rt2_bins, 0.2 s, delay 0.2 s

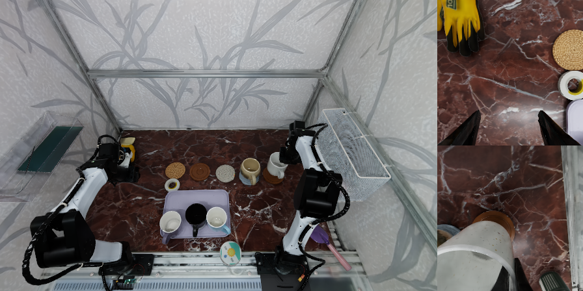R 400 -387 130, 20 -10 -97, -24 -97 5, 7. L 327 343 131, 41 0 -91, 0 -100 0, 70. Camera -117 -56 883, 64 0 -77, 0 -100 0

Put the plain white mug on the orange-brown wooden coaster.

0 128 129 124 128 129 128 255 128 128 128 128 128 128 64
